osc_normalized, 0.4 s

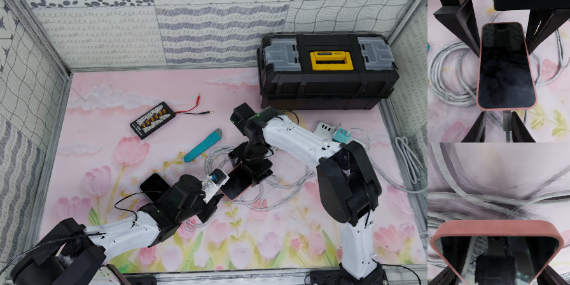R 307 -52 42, -21 19 -96, -77 -63 4, 73. L 248 36 58, 46 -61 -65, -79 -61 1, 26. Camera -18 42 921, 44 0 -90, -3 -100 -1

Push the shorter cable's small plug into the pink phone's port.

[-0.148, -0.007, 0.224, -0.001, 0.009, -0.016, -0.32, -0.049, 0.116, 0.266, 0.006, -0.007, 0.001, 0.41]
